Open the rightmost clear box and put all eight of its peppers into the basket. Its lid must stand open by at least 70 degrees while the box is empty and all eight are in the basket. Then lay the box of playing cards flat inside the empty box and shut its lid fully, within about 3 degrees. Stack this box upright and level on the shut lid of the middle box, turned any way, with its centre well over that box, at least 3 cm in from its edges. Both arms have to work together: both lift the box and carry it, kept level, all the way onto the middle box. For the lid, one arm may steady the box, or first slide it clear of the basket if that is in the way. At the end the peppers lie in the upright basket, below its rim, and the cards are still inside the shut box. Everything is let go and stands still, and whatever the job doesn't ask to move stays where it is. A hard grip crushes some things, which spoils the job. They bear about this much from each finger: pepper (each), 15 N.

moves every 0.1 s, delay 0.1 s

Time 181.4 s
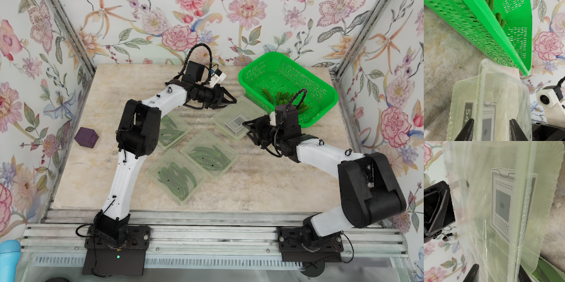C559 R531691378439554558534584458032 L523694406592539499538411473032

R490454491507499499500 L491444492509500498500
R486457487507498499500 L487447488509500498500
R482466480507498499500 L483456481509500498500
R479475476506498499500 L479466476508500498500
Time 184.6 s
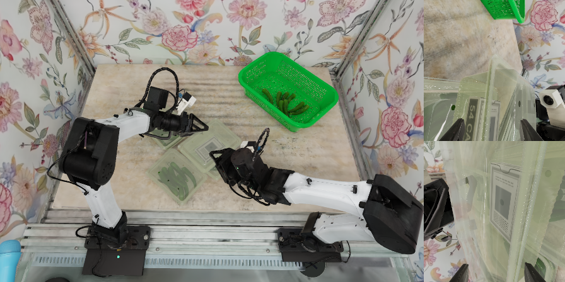C559 R504687344438550561536587465051 L495690372592540501538413468051

R518490485499501498540 L478479499503501498540
R521493485498502496540 L477474500504501499540
R524489484498503496523 L474466500505502498523
R526485482497503496500 L472458499506502497500
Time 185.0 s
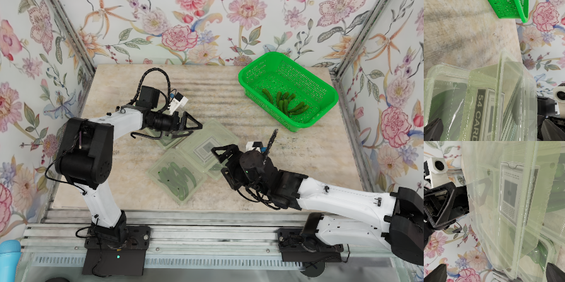C559 R507681339436547560534588467090 L488690373591541501539413471091

R527483482497504496500 L471456497506502497500
R526481484497504497500 L472458495504502497500
R519487491497504497500 L482467493503503497500
R514495496497504497500 L491475492503503497500
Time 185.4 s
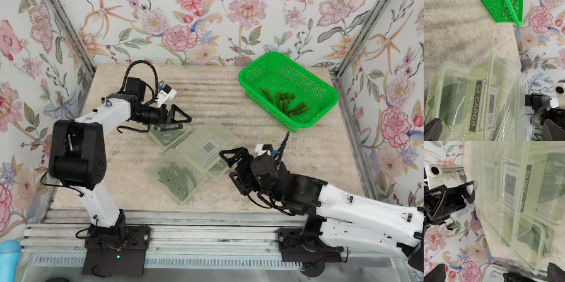C559 R513674333436548560535588468092 L479682374591541503540414469092

R509501500497504497500 L498481492503503497500
R507501501498504498500 L499482495503502497500
R505497501499504499500 L499482498504501496500
R504496502499504500500 L500481500504501496500
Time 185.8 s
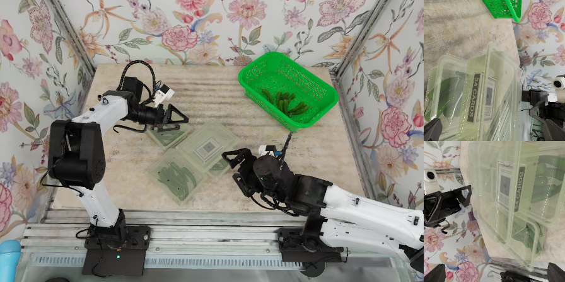C559 R515675332438551560537586466092 L478681372591541500539413470092

R503495501499503500500 L499482501505500497500
R502496502 L499486502504500498500
R502498501 L499492501
hold
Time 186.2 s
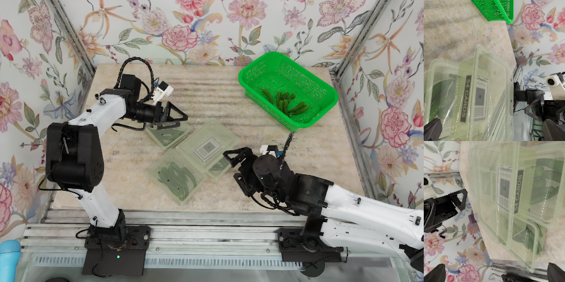C559 R515674332439551561537586464092 L478676372593538501536413465092

L500502500
L500503500
L500503500
L500503500
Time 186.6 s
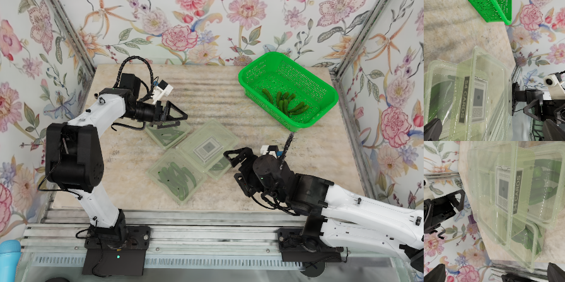C559 R516674332439552561537586464092 L478676372593538501536413465092

L500503500
L500503500
L500503500
L500503500
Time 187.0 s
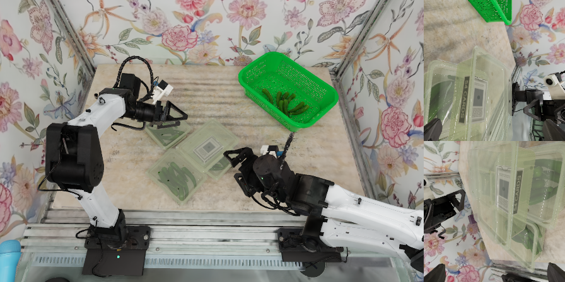C559 R516674332439551561537586464092 L478676372593538501536413465092

L500502500
L500503500
L500502500
L500502500
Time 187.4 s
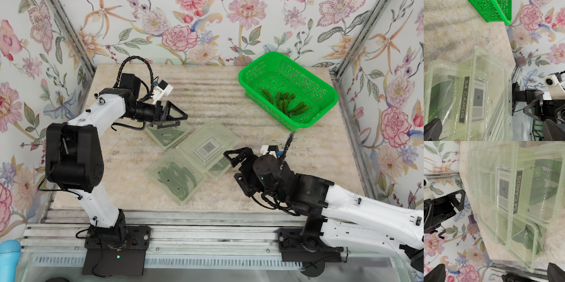C559 R516674332439551561537586464092 L478676372593538501536413465092

L500502500
L500502500
L500502500
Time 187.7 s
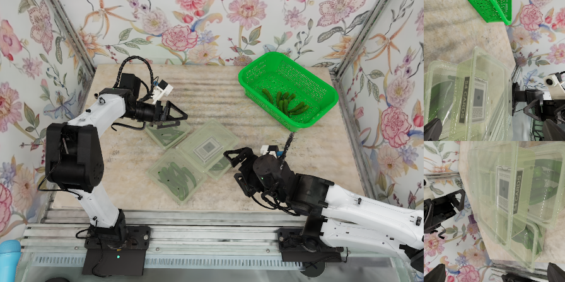C559 R516674332439551561537586464092 L478676372593538501536413465092

L500502500
L500502500
L499502500
L499502500
L500502500
L500502500
L500502500
done
